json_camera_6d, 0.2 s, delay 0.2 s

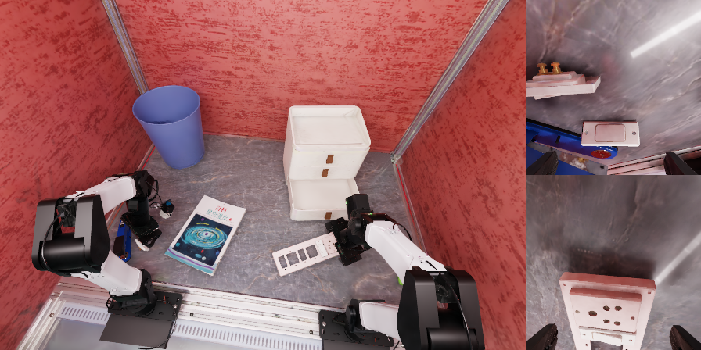R 241 234 802, -16 46 87, 35 86 -39, 83. L -403 206 806, -21 75 62, 75 53 -39, 79. Camera 821, 2 -62 -78
{"right": {"position": [0.241, 0.234, 0.802], "rotation": [0.925, -0.241, 0.293, 0.345, 0.855, -0.387], "gripper": 0.083}, "left": {"position": [-0.403, 0.206, 0.806], "rotation": [0.622, -0.389, 0.680, 0.754, 0.532, -0.386], "gripper": 0.079}}

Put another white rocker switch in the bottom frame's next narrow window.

{"right": {"position": [0.241, 0.234, 0.802], "rotation": [0.925, -0.241, 0.295, 0.346, 0.855, -0.386], "gripper": 0.084}, "left": {"position": [-0.407, 0.208, 0.801], "rotation": [0.624, -0.369, 0.689, 0.754, 0.518, -0.405], "gripper": 0.079}}
